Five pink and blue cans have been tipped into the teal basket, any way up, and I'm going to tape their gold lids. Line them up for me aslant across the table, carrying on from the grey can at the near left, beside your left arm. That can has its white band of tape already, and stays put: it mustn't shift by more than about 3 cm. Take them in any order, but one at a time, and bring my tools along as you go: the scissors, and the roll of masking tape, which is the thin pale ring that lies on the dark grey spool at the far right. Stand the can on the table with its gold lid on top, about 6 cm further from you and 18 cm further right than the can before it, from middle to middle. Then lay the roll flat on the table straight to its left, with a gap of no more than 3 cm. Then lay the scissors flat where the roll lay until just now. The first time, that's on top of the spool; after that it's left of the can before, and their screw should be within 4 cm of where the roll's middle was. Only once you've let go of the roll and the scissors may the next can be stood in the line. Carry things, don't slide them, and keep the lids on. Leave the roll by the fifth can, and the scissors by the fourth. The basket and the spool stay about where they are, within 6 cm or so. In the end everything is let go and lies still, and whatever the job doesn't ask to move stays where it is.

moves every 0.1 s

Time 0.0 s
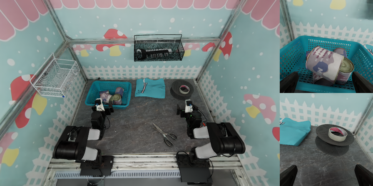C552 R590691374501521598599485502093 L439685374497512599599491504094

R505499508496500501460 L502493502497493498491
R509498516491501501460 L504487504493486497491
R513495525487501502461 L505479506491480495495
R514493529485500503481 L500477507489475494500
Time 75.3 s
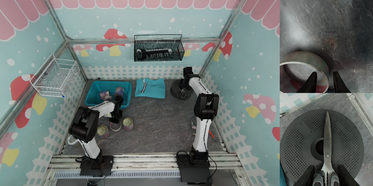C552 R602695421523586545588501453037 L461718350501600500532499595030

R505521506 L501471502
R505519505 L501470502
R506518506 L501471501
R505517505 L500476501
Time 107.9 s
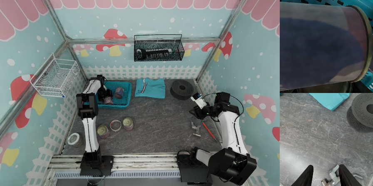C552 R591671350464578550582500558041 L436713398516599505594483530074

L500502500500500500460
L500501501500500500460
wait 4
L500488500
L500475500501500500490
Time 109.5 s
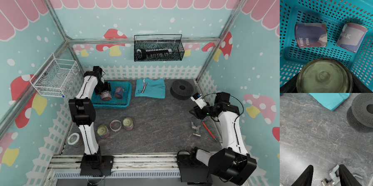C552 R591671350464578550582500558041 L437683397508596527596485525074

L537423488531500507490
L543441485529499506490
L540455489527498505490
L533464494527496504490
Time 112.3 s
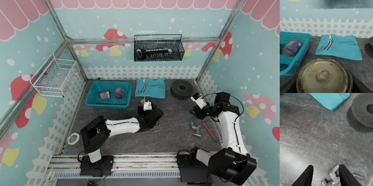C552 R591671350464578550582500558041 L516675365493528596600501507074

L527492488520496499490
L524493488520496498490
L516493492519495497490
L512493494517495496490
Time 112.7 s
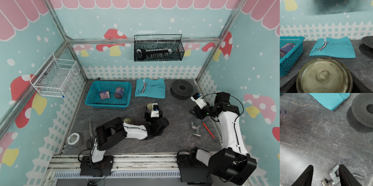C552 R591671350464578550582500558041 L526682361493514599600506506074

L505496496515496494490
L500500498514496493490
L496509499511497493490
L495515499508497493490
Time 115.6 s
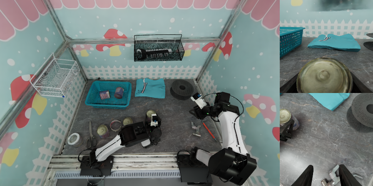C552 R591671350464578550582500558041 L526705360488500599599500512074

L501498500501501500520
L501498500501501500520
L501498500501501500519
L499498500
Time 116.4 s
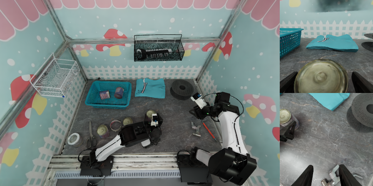C552 R591671350464578550582500558041 L527704360490499600600501510093

L499497495
L499494489
L500490482498500501500
L501484475496501502500
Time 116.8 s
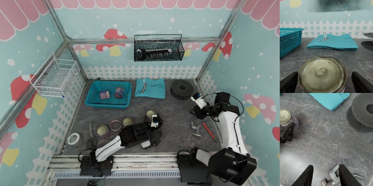C552 R591671350464578550582500558041 L527705358490500600600501510093

L501479476494503503500
L501477480493503502500
L496483483491504504500
L491491483489505507500
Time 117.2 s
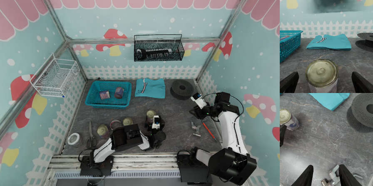C552 R591671350464578550582500558041 L528696351495506600600504504093

L483494481486508511500
L479494479483510512500
L471494480481512513500
L466496481480513514500
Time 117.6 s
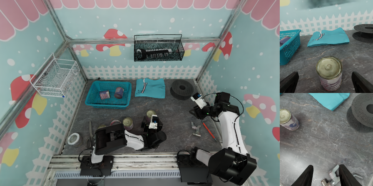C552 R591671350464578550582500558041 L523690345505520598599512493093

L461500482479514516500
L460502484478514516500
L459503486478514516500
L456504489477513517500
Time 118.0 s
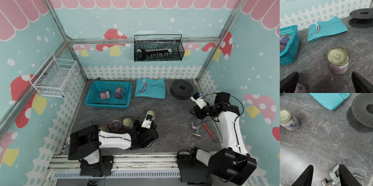C552 R591671350464578550582500558041 L513686341516538591595518475093

L455506489477514518500
L455507487477515519500
L453509487477516520500
L453511486477516520500
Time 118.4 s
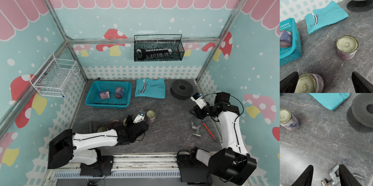C552 R591671350464578550582500558041 L501684340521557579589523460093

L453512487477517520500
L455511487477517519500
L457508489477518517500
L460505491478519515500
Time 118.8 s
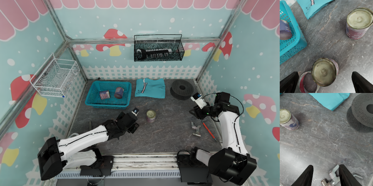C552 R591671350464578550582500558041 L486687340518576563579527444093

L461506493478519513500
L463508494478520513500
L466511496478520512500
L470513499477521512500
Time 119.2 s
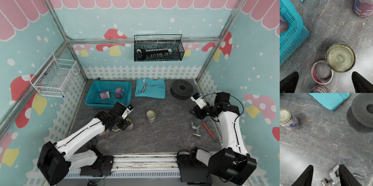C552 R591671350464578550582500558041 L473689343514589544568524430093

L472516501477521511500
L473516503478521511500
L475515503479520510500
L478512502481518508500
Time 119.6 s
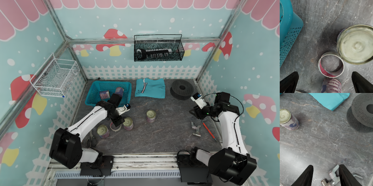C552 R591671350464578550582500558041 L464696348508597522553514416093

L482508499484515506500
L485505497487512505500
L487504496489510504500
L488503496490507503500
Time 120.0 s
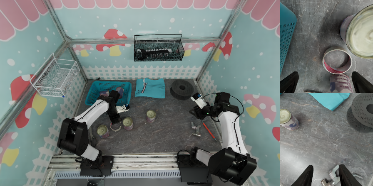C552 R591671350464578550582500558041 L460699350504599510542508410093

L489502496491505503500
L490500496492504502500
L491500496493503502500
L490500496493503502500
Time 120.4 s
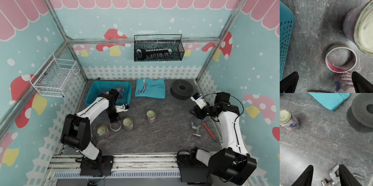C552 R591671350464578550582500558041 L457701352502600506538505408093

L490501496493502503500
L492499495494501502500
L493497493495500502500
L494496492496500501500
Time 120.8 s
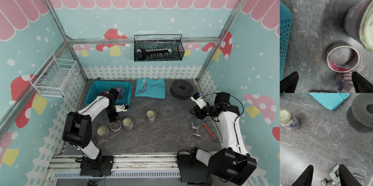C552 R591671350464578550582500558041 L456702352501600503535503407093

L495496492496499501500
L495496493496499501500
L495496493496499501500
L496497494497499501500
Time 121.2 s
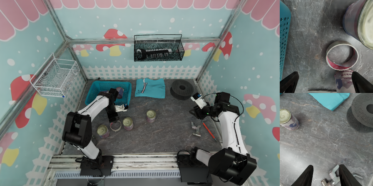C552 R591671350464578550582500558041 L456701352500600502536501407093

L497498495
L499499496
L499499498
hold
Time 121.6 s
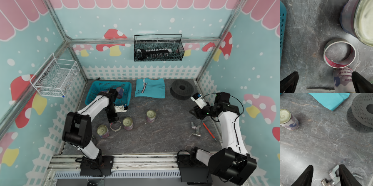C552 R591671350464578550582500558041 L455701350500600499536499407093

hold
hold
L500502501500499500460
L499505501501500500460
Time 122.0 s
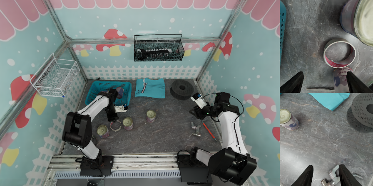C552 R591671350464578550582500558041 L455701350500600499536499407065

L499507501501500500461
L499509501500500500482
L498511500500500500490
L498512499
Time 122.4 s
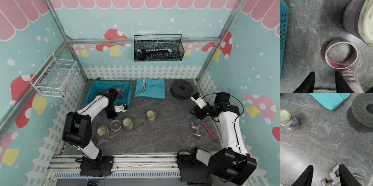C552 R591671350464578550582500558041 L455701351500600501536501407036

L498513498
L499513498
L499516498
L499518498
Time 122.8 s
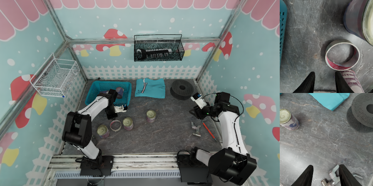C552 R591671350464578550582500558041 L454703351500600501536501407036

L499521498
L499522499
L499523499
L500523500
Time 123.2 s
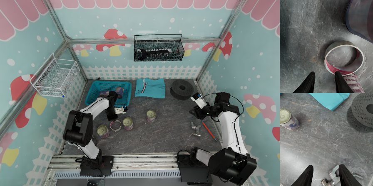C552 R591671350464578550582500558041 L454708351500600500537500407036

L500523500
L500523500
L500518500
L500517500
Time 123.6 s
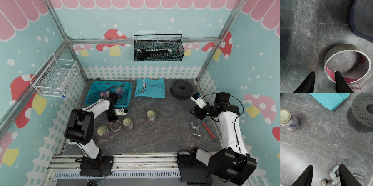C552 R591671350464578550582500558041 L454713351500600500536500407036

L500515500
L500517498
L499517497
L500517497
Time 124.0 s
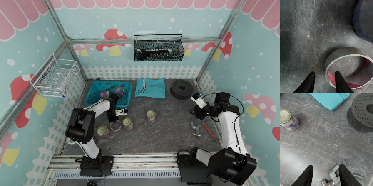C552 R591671350464578550582500558041 L454715351500600501536501407036

L500517497
L500515497
L500512497
L500509497
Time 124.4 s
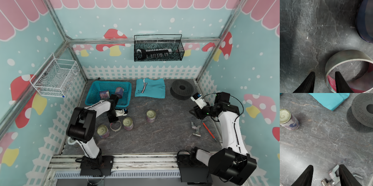C552 R591671350464578550582500558041 L454717351500600501536501407036

L500508497
L499508496
L499508496
L499507496
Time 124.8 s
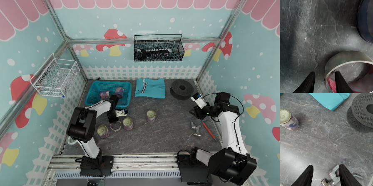C552 R591671350464578550582500558041 L454719351500600500536500407036

L500504498
hold
hold
hold
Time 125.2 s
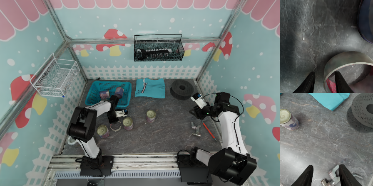C552 R591671350464578550582500558041 L454719351500600500536500407036

hold
hold
L500500499499500500464
L500500499499500500464
L500500499499500500485
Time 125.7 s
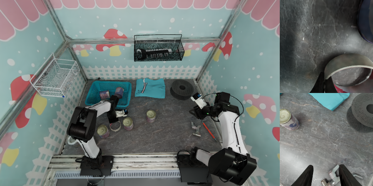C552 R591671350464578550582500558041 L454719351500600500536500407004

hold
hold
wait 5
L500486499
L500473499
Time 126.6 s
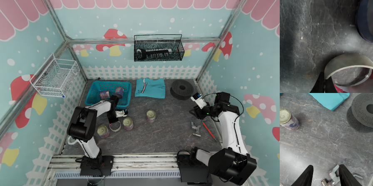C552 R591671350464578550582500558041 L454719350499600498536498407004

L500451501501495500497
L501434503503492500497
L501420501504488500497
L500417497503485500497
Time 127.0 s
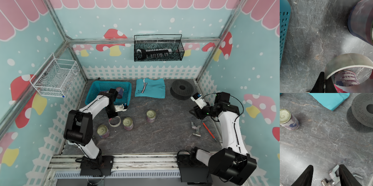C552 R591671350464578550582500558041 L455700353500600501541501409004

L509423495500484501497
L519429494498483502497
L531450497498485502497
L537473499496486502497
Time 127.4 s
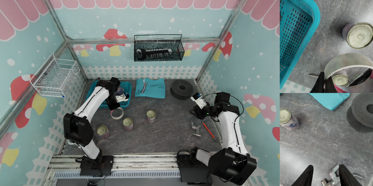C552 R591671350464578550582500558041 L462679356501600504552503415004

L537490500495486503497
L526495502497488503497
L528496506501488502497
L532497509502488501497
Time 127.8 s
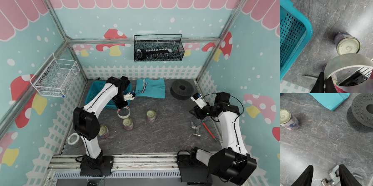C552 R591671350464578550582500558041 L472679357498600498560499420004

L539499514503487501497
L533500512503490501497
L531506510503489501497
L530510510503488501497
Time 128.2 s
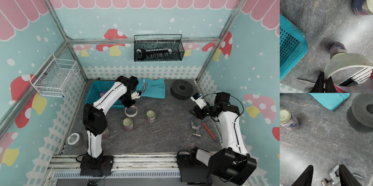C552 R591671350464578550582500558041 L483681360497600497566500425004

L536514514504488501497
L530511512504490500497
L524518511505491500497
L518524511506490499497
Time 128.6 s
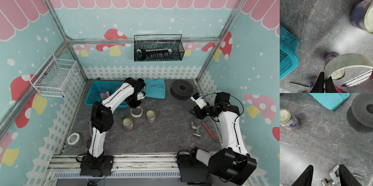C552 R591671350464578550582500558041 L491687362496600497572500431004

L517534512506490499497
L514531510505492499497
L513534509505495499497
L511535509506497498497
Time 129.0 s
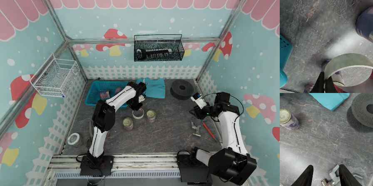C552 R591671350464578550582500558041 L493698362495600496577501436004

L508538508506497498497
L508533509506498498497
L509528510506499498497
L510523511506499498497
